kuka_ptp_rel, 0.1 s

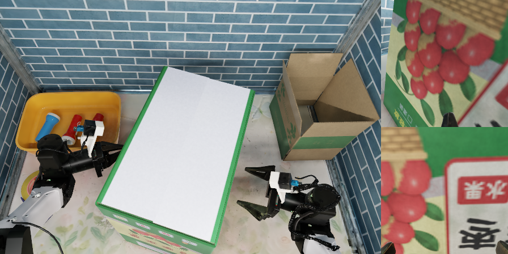R joints -9 67 20 49 -80 2, 255 -177 236, 33 94 0, 94 -33 -1, 93. L joints 1 91 45 36 71 -12, 367 152 236, 33 -94 -7, -87 -33 37, 0. Camera -5 5 963, 52 -5 -85, -2 -100 4

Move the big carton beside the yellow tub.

R: PTP_REL {A1 -0.05, A2 0.11, A3 0.06, A4 0.01, A5 -0.01, A6 -0.06}
R: GRIP(93.5)
L: PTP_REL {A1 -0.03, A2 -0.03, A3 0.00, A4 -0.12, A5 -0.03, A6 0.09}
L: GRIP(0.5)
